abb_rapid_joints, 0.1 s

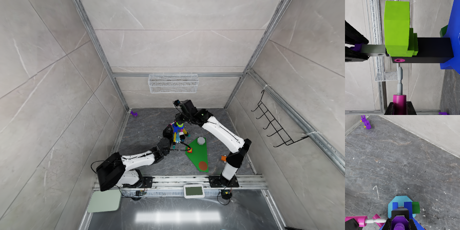R joints 45 103 112 -54 7 7, 356 23 325, 59 42 -69, 58 -82 0, 19. L joints -55 75 32 43 -46 92, 309 80 270, 99 -15 0, 0 2 -100, 13. Camera -122 65 910, 65 -1 -76, -1 -100 0
T_ROB_R: MoveAbsJ [45.3,102.6,112.1,-53.7,7.0,6.9], vmax, fine, tool0;
T_ROB_R: g_MoveTo 19.1;
T_ROB_L: MoveAbsJ [-54.7,74.6,32.2,43.1,-46.2,92.1], vmax, fine, tool0;
T_ROB_L: g_MoveTo 13.0;

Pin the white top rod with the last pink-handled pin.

T_ROB_R: MoveAbsJ [45.3,103.0,112.4,-54.0,6.9,7.2], vmax, fine, tool0;
T_ROB_R: g_MoveTo 0.0;
T_ROB_L: MoveAbsJ [-53.9,75.5,32.5,44.2,-44.5,93.0], vmax, fine, tool0;
T_ROB_L: g_MoveTo 0.0;
